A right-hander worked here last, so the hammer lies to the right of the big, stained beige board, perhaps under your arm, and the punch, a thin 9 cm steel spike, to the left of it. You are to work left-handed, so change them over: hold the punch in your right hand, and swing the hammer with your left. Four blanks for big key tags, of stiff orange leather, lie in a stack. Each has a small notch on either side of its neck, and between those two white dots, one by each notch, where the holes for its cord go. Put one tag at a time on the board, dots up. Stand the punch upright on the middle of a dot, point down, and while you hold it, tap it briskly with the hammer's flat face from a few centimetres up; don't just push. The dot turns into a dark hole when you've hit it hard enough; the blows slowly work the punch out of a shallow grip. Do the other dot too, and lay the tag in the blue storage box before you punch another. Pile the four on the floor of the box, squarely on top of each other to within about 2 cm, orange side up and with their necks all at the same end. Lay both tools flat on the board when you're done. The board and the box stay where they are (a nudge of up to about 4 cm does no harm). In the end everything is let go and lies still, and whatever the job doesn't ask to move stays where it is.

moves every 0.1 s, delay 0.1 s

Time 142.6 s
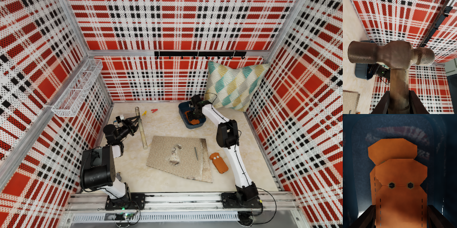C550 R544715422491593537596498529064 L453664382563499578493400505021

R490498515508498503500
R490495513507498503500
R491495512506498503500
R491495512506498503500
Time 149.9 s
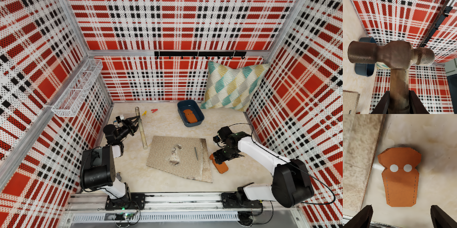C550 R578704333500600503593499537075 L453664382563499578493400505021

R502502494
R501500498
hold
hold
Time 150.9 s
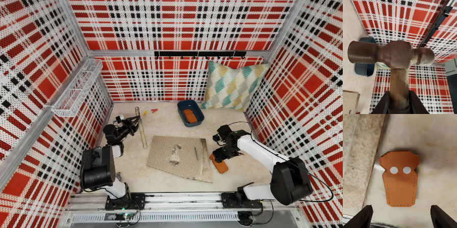C550 R576700340499600505593499537075 L453664382563499578493400505021

R470474574514503505500
R469475575514503505500
R468475575514503506500
R468478574514503506500
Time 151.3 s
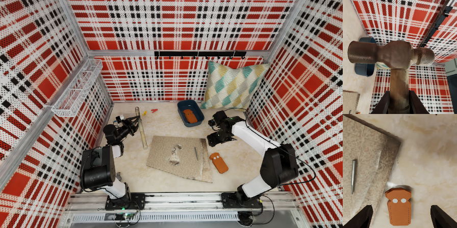C550 R568691362495598519594498535075 L453664382563499578493400505021

R469480573514503506500
R469488570513502505500
R469493569512502505500
R470500566511502504500
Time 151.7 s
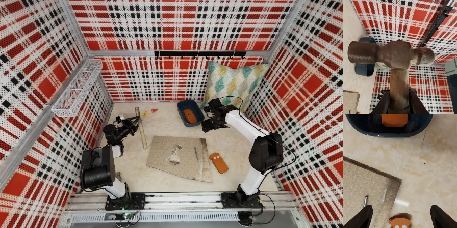C550 R560686383491595531594499533075 L453664382563499578493400505021

R470504565511501504500
R470506564511501504500
R470507564511501504500
R470506565511501504500
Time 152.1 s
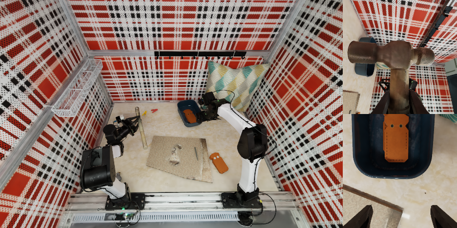C550 R553688401488592538595499532075 L453664382563499578493400505021

R470507565511501504500
R473510558510501503500
R476514549508501503500
R482522531504501501500
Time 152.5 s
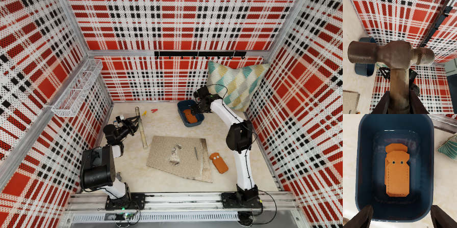C550 R546689420485587547595499532075 L453664382563499578493400505021

R487528520501501500500
R490532512
R490531513500501500500
R489531513500501500500
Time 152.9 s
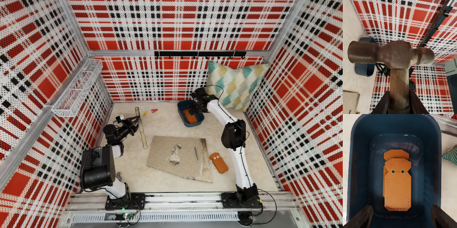C550 R545696422485588545595499532075 L453664382563500578493400505021

R489533514
R490528514
R490521513502501501500
R490515511
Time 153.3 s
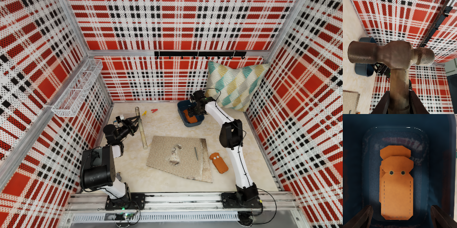C550 R544703424486589543595499532075 L453664382563500578493400505021

R491512510
R491509509503501501500
R491507509503501501500
R491507509503501501500
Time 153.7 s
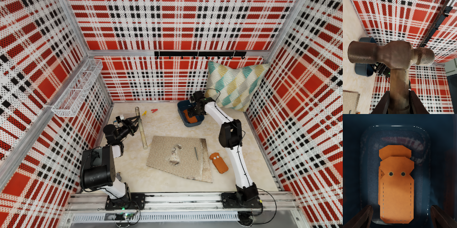C550 R544704424486589543595499532075 L453664382563500578493400505021

R491507509503501501500
R492507508
R495505505
R498501504
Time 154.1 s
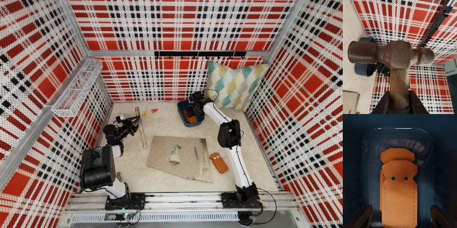C550 R542707425486589544595500532075 L453664382563500578493400505021

R500497503
R501498502
hold
hold
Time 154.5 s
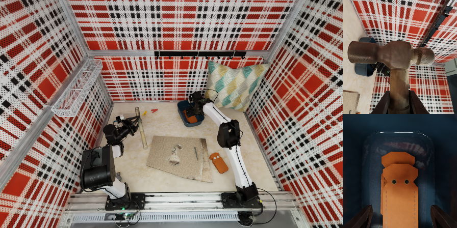C550 R542706426486588546595499531075 L453664382563500578493400505021

R501501499
R501501499
R501501499
R501502499
R501501499
R501501499
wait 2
R500509499499499500505
R499517500500499500505
R499523500
R499526500
